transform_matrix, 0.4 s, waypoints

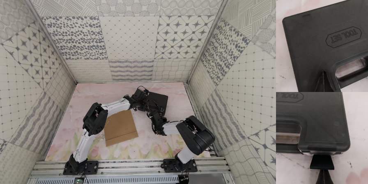R 320 -223 31, 71 -23 -66, -28 -96 4, 0. L 430 -100 78, 49 -42 -77, -64 -77 2, 0. Camera -110 -42 874, 64 -1 -77, -2 -100 0
right matrix: 0.646 -0.278 0.710 0.320 -0.159 -0.960 -0.231 -0.223 0.746 0.036 -0.665 0.031; gripper: 0.000
left matrix: 0.596 -0.640 0.486 0.430 -0.484 -0.768 -0.419 -0.100 0.642 0.015 -0.767 0.078; gripper: 0.000

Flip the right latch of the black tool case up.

right matrix: 0.882 -0.254 0.396 0.306 -0.213 -0.966 -0.145 -0.223 0.420 0.043 -0.907 0.026
left matrix: 0.615 -0.633 0.471 0.425 -0.504 -0.774 -0.383 -0.090 0.606 -0.002 -0.795 0.066
